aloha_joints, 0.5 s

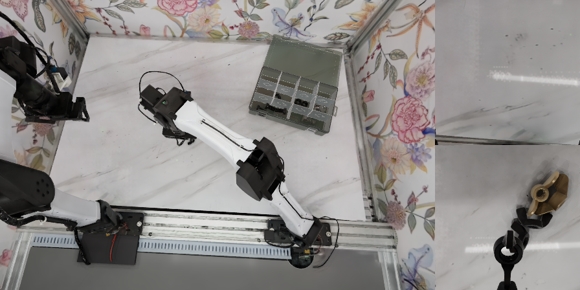R joints 56 138 131 -78 6 58, 294 86 89, 13 0 -99, -6 -100 -1, 2. L joints 19 98 96 -89 0 14, 280 403 198, -1 0 -100, 10 -100 0, 95. Camera 30 -35 792, 31 1 -95, 5 -100 0
[0.339, 1.707, 1.684, -1.560, -0.001, 0.241, 1.00, 0.969, 2.405, 2.293, -1.362, 0.109, 1.010, 0.02]

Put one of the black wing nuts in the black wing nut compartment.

[0.339, 1.707, 1.684, -1.560, -0.001, 0.241, 1.00, 0.585, 2.135, 1.950, -1.256, -0.008, 1.283, 0.00]
